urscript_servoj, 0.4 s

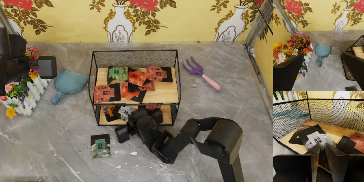R joints 52 119 37 57 21 9, 326 15 29, 80 46 -38, 49 -87 -1, 12. L joints 0 70 75 -44 -1 1, 354 310 299, 77 2 -64, 0 -100 -2, 86. Camera -108 -2 812, 58 0 -82, 0 -100 1
servoj([0.9089, 2.0687, 0.6528, 0.9981, 0.3593, 0.1650]) # right
rq_move(219) # right
servoj([0.0073, 1.2190, 1.3053, -0.7737, -0.0130, 0.0242]) # left
rq_move(1) # left

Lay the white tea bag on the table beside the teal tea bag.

servoj([0.9405, 2.0159, 0.6439, 0.8879, 0.3802, 0.1955]) # right
